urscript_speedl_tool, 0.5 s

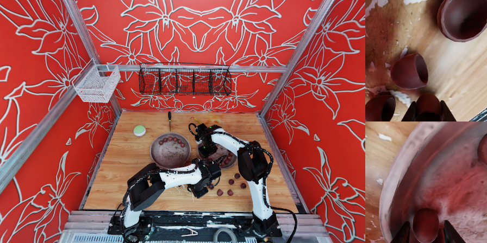R 154 834 452, 1 100 -1, 85 -1 52, 38. L 76 833 246, -2 100 0, 48 0 -88, 29. Camera 861, 0 75 66, 100 -1 0

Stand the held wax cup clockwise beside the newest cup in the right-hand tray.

speedl(in_tool([-0.007, -0.005, -0.083, 0.17, 0.23, 0.05]), a=5) # right
rq_move(118) # right
speedl(in_tool([-0.002, -0.002, -0.089, -0.03, 0.31, 0.02]), a=5) # left
rq_move(194) # left
